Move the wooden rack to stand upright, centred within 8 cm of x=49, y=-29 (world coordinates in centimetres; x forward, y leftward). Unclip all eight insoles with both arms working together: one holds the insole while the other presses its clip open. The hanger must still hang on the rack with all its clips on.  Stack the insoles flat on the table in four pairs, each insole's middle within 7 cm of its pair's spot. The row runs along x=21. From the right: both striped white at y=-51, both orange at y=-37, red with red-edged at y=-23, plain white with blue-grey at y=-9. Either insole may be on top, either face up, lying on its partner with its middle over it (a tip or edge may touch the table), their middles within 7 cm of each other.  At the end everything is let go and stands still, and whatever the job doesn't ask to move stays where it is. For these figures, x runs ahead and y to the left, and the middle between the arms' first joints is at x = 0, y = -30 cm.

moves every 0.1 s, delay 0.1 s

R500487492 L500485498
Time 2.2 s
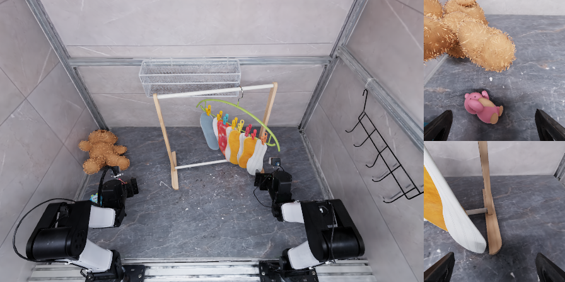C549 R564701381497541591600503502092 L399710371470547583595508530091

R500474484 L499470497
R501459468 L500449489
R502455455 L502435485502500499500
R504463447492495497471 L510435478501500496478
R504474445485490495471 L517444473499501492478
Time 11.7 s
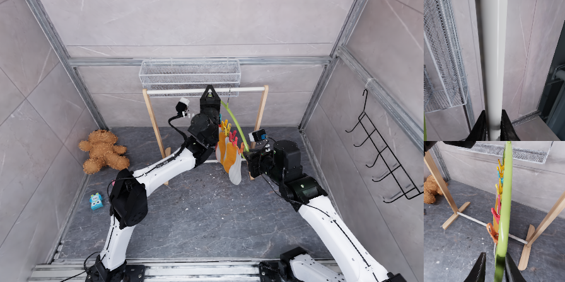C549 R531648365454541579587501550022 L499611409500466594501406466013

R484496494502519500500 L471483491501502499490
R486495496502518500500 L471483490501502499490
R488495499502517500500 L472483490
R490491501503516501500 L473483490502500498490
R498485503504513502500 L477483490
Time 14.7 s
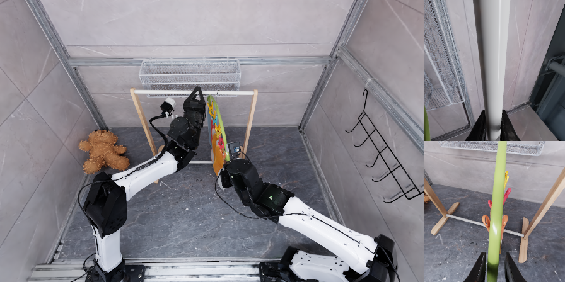C549 R516653359475540588596499528022 L490610405511462592499407462013

R499498500 L491505503497496498490
R500498500 L493504502498497498490
R500498500 L495504502498498498490
L498503502
L499503502
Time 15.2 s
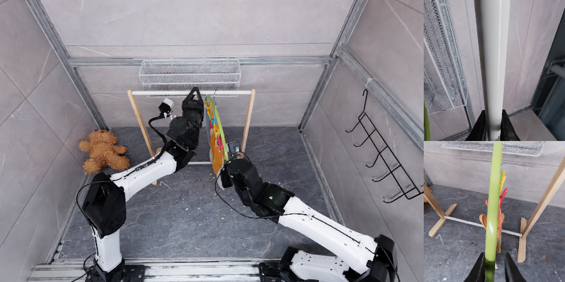C549 R516653359475540588596499528022 L487610406508464593500407464013

L500503501
L500502501
L500502501
L500503501
L500502501
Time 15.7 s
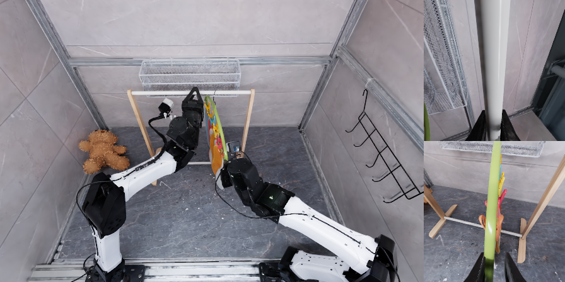C549 R516652359474540588596499528022 L487611406508464593500407464013

L500502501
L500502501
L500503501
L500502501
L500502501
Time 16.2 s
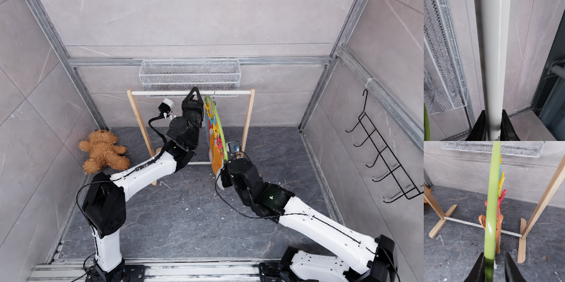C549 R516652359474540588596500528022 L487611406508464593500407464013

L500502501
L500502501
R500501500500500500526 L500502501499500499540
R500501500500500500526 L500502501499500499540
R500501500500500500513 L503500500500501500536
L514490495504506502509
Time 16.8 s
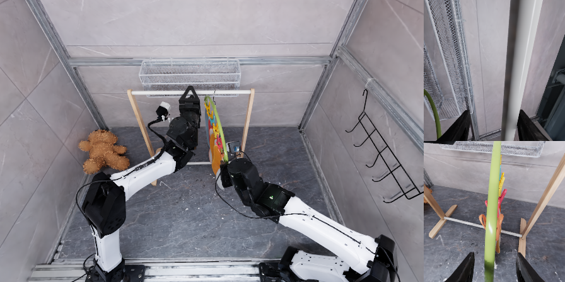C549 R516652359474540588596500528047 L482614408499469595499405469053

L518486493506508502500
L517486494506508503500
L515487495506508503500
L514487495505507502500
L510495483504505501500
